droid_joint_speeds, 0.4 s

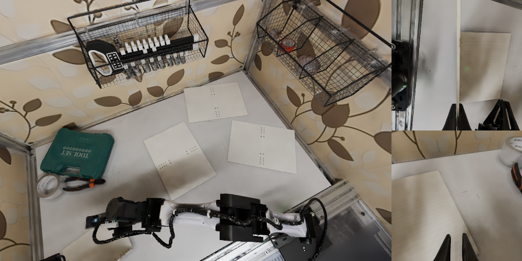R joints 60 144 110 -1 -12 -9, 294 293 57, 20 81 -56, 97 -24 -1, 13. L joints 4 59 55 -84 -10 -98, 148 347 153, 6 19 -98, 97 20 9, 2. Camera 170 16 766, 40 -19 -90, -43 -90 1

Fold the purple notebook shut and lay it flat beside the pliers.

[0.00, 0.11, -0.04, 0.17, 0.00, 0.00, 0.88, 0.00, -0.01, -0.07, 0.06, 0.00, 0.00, 1.00]
